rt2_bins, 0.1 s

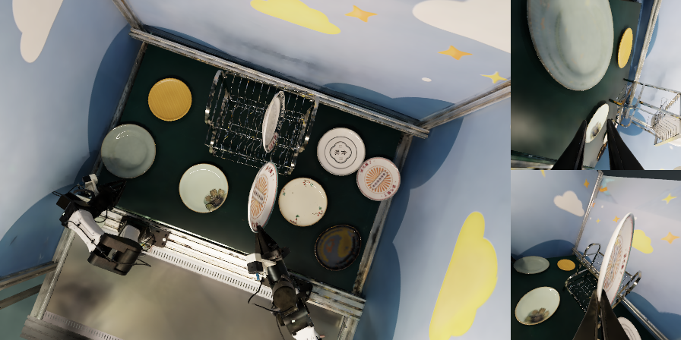R 202 -112 467, 74 67 -1, 61 -67 42, 5. L 158 417 120, 75 -24 -61, 59 -15 79, 28. Camera 292 -72 1457, 7 3 -100, 34 -94 0

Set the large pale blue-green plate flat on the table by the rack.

0 136 126 133 134 131 124 255 124 136 123 127 127 136 183
